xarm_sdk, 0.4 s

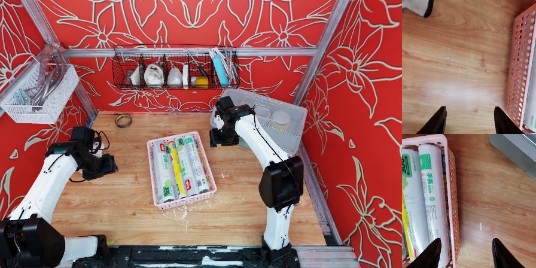R 392 -129 178, 24 21 -95, 22 -96 -16, 58. L 271 307 160, 28 -10 -95, 25 -95 18, 58. Camera -138 -59 874, 64 1 -77, 0 -100 -1
right.set_servo_cartesian([392.5, -129.3, 177.9, -170.5, -16.1, 10.1])
right.set_gripper_position(537)
left.set_servo_cartesian([270.9, 306.7, 160.5, 169.6, -13.9, 17.1])
left.set_gripper_position(537)

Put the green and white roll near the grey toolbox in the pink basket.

right.set_servo_cartesian([382.9, -130.5, 170.3, -170.2, -13.6, 11.9])
right.set_gripper_position(536)
left.set_servo_cartesian([270.8, 306.7, 160.5, 169.6, -13.8, 17.1])
left.set_gripper_position(532)
